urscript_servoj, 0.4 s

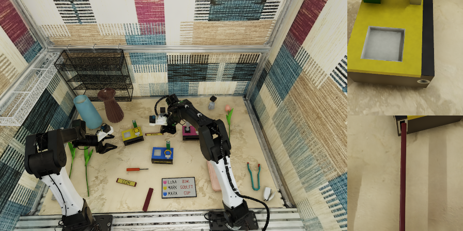R joints 27 134 115 -55 -30 -63, 426 -3 71, -3 55 -84, 100 5 0, 3. L joints 14 114 66 -32 52 77, 385 264 44, 28 -74 -61, -93 -37 4, 69. Camera -116 -60 887, 62 -1 -78, -3 -100 -1
servoj([0.4665, 2.3453, 2.0064, -0.9553, -0.5250, -1.0965]) # right
rq_move(248) # right
servoj([0.2485, 1.9978, 1.1452, -0.5561, 0.9155, 1.3464]) # left
rq_move(66) # left

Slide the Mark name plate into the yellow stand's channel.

rq_move(255) # right
servoj([0.2545, 2.0242, 1.1264, -0.4457, 0.9556, 1.3232]) # left
rq_move(126) # left
